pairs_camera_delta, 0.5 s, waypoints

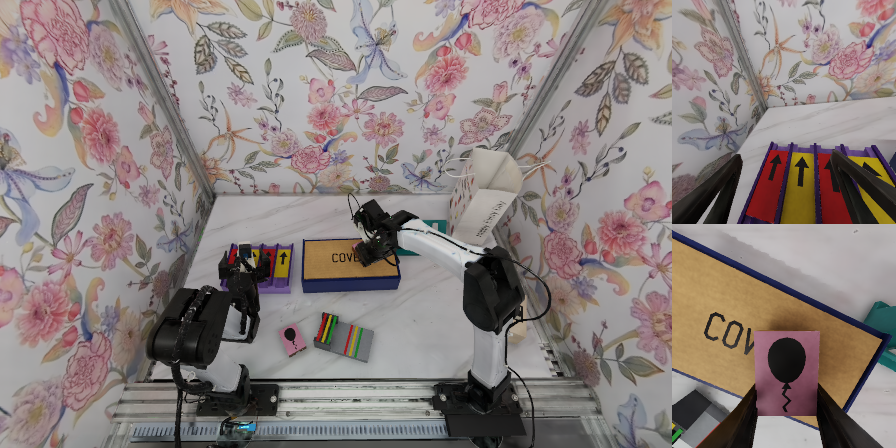R 103 101 911, -15 39 91, 88 -36 30, 54. L -276 89 880, -28 -70 66, 94 -6 33, 94. Camera 881, 0 -64 -77

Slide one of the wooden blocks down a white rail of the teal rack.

R: position x=-16 y=+134 z=-116 rotation rx=+0.1 ry=-22.0 rz=-26.7 grip=-14
